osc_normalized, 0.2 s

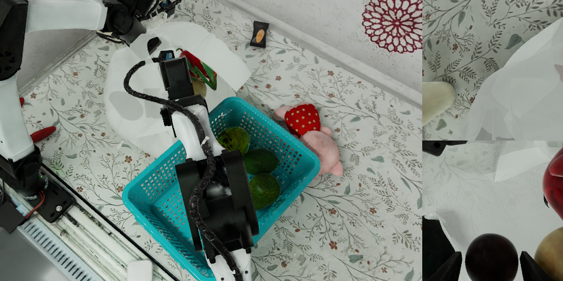R 351 217 42, 25 66 -70, 80 -55 -24, 67. L 446 352 66, 46 19 -87, -12 -95 -27, 3. Camera 7 -204 795, 38 30 -88, 62 -79 0

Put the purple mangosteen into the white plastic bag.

[-0.010, -0.154, 0.463, -0.046, -0.032, 0.019, -0.46, 0.000, 0.000, 0.000, 0.000, 0.000, 0.000, 1.00]
